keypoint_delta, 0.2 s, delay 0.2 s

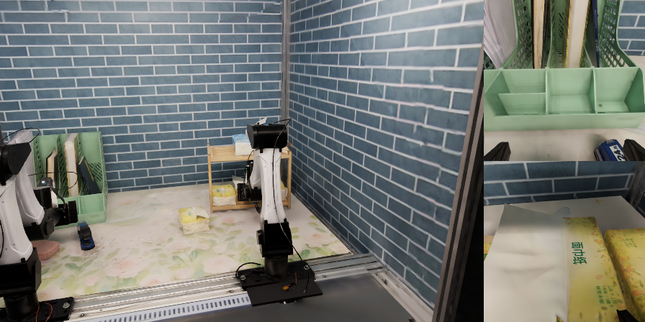R 25 519 1270, -10 36 93, 99 -1 11, 63. L -604 475 1021, -29 22 93, 95 -1 30, 93. Camera 581, 0 30 96, 100 1 0

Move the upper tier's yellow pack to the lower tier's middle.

R500502499519501502481501498 L500500500
